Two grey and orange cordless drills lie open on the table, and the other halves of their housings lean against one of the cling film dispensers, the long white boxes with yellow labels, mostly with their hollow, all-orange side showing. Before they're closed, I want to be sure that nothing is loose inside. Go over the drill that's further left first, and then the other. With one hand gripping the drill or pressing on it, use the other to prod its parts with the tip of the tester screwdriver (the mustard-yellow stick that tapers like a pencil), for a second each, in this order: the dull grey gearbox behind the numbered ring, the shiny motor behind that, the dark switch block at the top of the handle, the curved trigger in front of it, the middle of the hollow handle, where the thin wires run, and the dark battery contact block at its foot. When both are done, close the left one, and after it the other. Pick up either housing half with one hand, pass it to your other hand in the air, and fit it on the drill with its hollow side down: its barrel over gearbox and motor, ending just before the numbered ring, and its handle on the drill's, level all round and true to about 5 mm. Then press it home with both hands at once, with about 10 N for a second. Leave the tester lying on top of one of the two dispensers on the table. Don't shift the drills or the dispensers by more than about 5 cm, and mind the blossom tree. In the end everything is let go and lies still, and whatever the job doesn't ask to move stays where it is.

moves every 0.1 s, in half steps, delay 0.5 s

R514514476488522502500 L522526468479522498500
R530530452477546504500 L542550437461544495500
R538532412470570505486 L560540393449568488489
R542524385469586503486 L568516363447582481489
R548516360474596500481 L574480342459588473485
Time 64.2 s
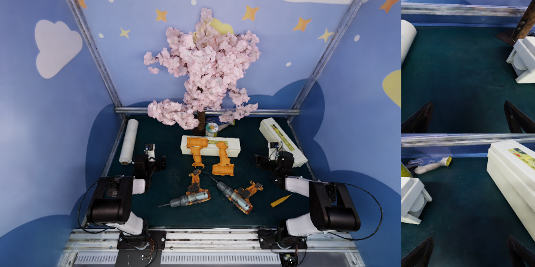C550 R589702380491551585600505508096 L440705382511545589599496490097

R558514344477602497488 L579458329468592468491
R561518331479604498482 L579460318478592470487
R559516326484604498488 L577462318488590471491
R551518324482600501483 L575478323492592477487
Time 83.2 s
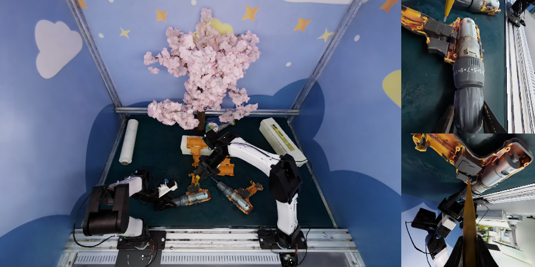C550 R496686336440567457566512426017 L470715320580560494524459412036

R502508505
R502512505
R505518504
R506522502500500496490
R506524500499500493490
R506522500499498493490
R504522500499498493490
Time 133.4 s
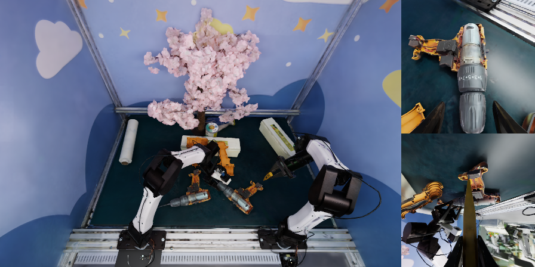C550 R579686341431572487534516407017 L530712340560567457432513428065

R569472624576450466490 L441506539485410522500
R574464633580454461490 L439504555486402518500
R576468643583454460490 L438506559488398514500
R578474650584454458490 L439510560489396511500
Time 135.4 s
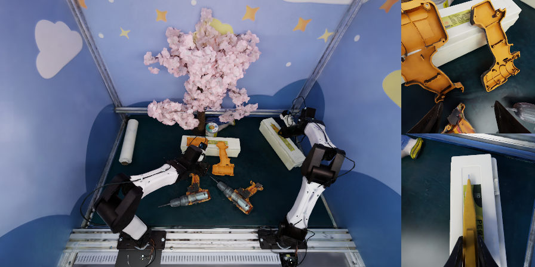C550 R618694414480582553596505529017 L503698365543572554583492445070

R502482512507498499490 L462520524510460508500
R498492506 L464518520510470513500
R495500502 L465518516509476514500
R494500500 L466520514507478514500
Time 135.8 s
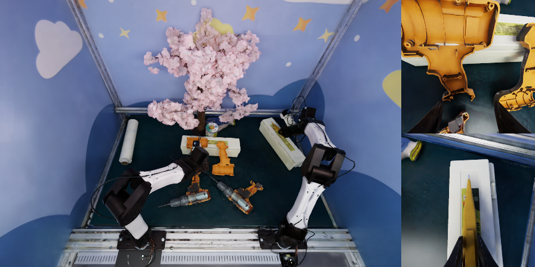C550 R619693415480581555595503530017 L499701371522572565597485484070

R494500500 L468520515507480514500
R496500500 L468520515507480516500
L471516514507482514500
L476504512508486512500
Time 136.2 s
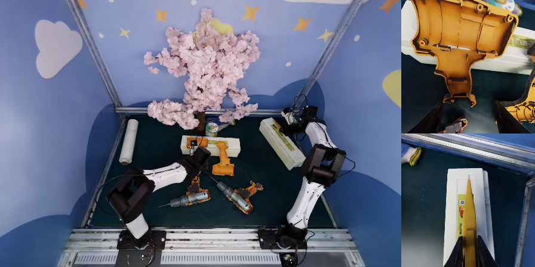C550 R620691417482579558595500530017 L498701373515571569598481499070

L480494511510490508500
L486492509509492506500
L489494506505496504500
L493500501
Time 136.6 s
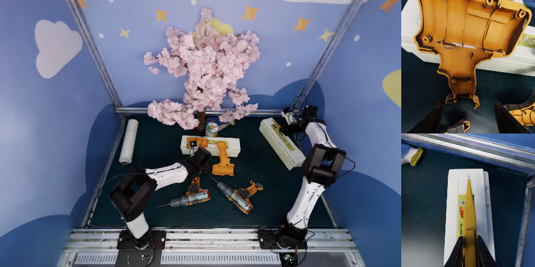C550 R620691417481579559595500530017 L497704373511571569599483502070

L496502499
hold
hold
L499504497
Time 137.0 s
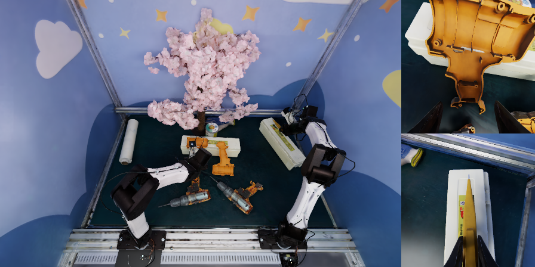C550 R620690418481579559595500530017 L495704375505569572599486506070

hold
hold
L499504497
L499502497
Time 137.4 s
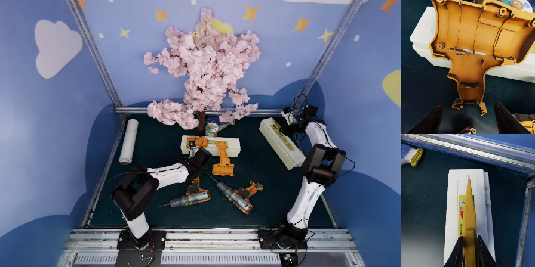C550 R620691417481579558595500530017 L494704375504568573599487507070

L501502498
L501502496
R500510494498500499490 L501502496
R503520488494500498490
R501526486493500497490
R500532483490500498490
R499536480488502497490
R502536479488502497490
R501534481490502498490
R504528484491502496490
R503524486493502497490
R505520487493502497490
R505520487493502497514
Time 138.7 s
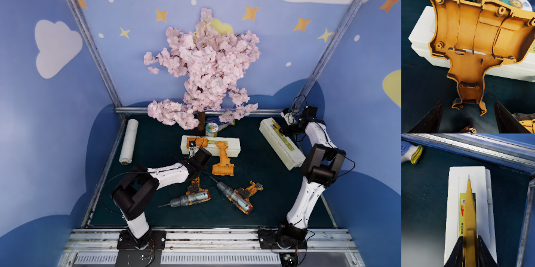C550 R620692417481580557595501531017 L495704375504569573599487507070

R503520488493502497508
R501520487494502498527
R500516489494502500519
R501500487496502500512
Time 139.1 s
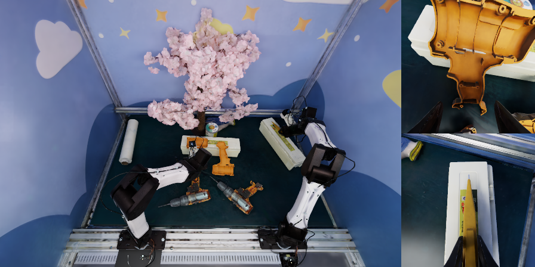C550 R620693416481580556595501531017 L495704375504569572599487507070

R501484486496502500500
R500458478494502504500
R496430473493502506500
R474420462489508522500
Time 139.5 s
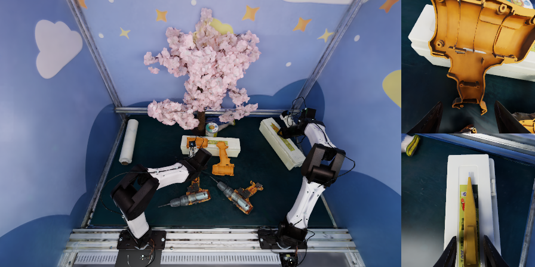C550 R620696415481582554595501531038 L495704375504569572599487507070

R456418454488514536500
R424408426479524558513
R400386406473530573513
R387362394470534581517
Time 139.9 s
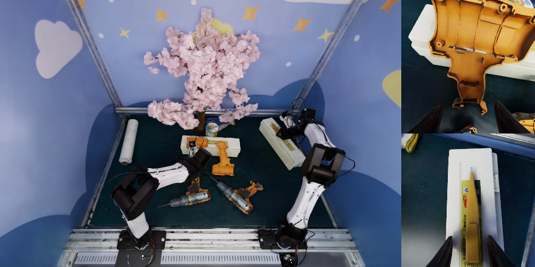C550 R619695413481584551595503531044 L494704375504569572599487507070

R381352390469534582511
R381358390466536585517
R381368390463536586512
R381372394462536588517
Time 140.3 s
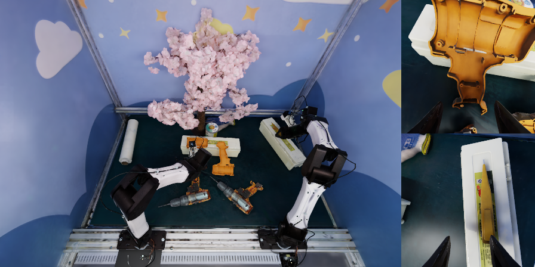C550 R614690406470585543595521523053 L494704375504569572599487507070

R382370401464536589511
R379364404467534588512
R377362403468532586507
R383370399468524580500
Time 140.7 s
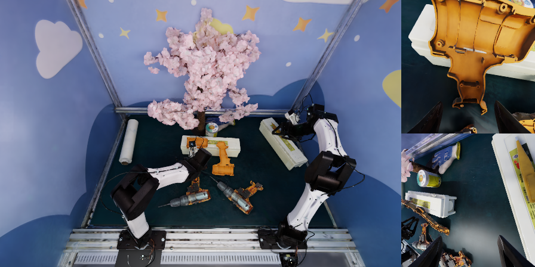C550 R600672392449577539583555502074 L494704375504569572599487507070

R392380399470518574500
R418408413480510556500
R440434429488504540500
R465454458496502526500
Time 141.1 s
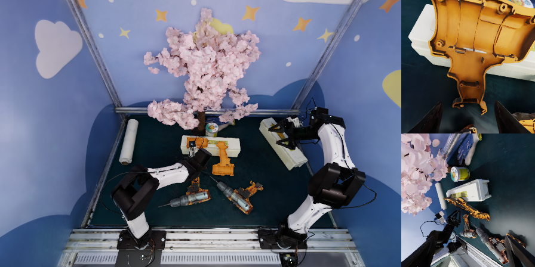C550 R585658378429560538555580475092 L494704375504569572599487507070

R478468478500500517500
R486472488502498512500
R487474488505496509500
R486474488506496507500
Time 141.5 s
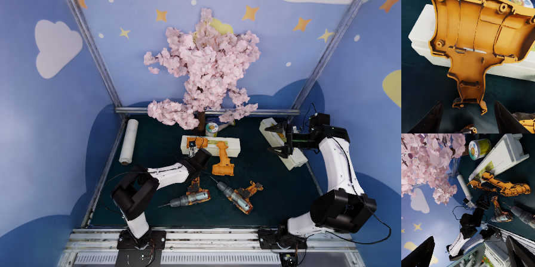C550 R571646364418544538528587459093 L494704375504569572599487507070

R487476488506496507500
R489478489507498505500
R493482491506498502500
R496488494
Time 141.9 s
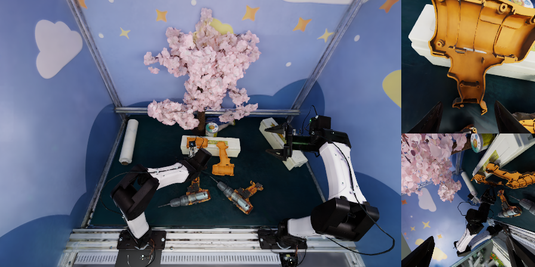C550 R568643360416539538520587455093 L494704375504569572599487507070

R499496497
hold
hold
L508506507504500495500
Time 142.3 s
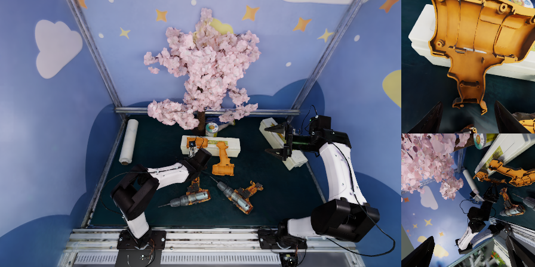C550 R567641360415536538518588457093 L494704375504569572599487507070

L517512516508500490500
L516520524506500491500
L516528530504500495500
L511538530
L509536532
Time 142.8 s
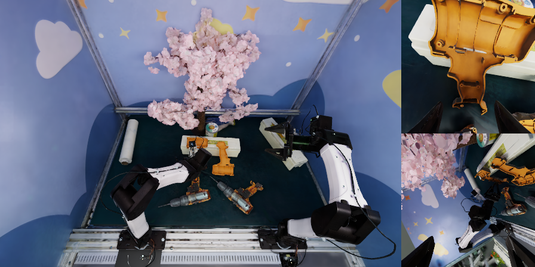C550 R567640359414535538517589457093 L494704375504569572599487507070

R501504503 L508524529501500498500
R501504503 L510514523
R501504503 L512506518
R501504503 L511504515
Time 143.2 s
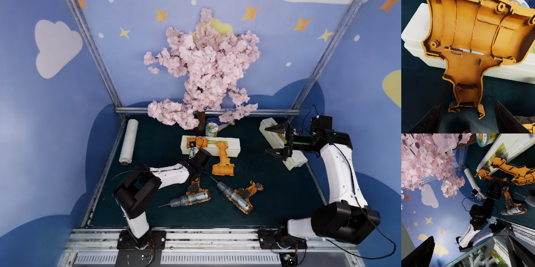C550 R567640359414535538517589457093 L496706376506567574599485506070

R501504503 L511502515
R501504503 L511502515
R501504503 L510502513501500498494
R501504503 L510502513501500498494
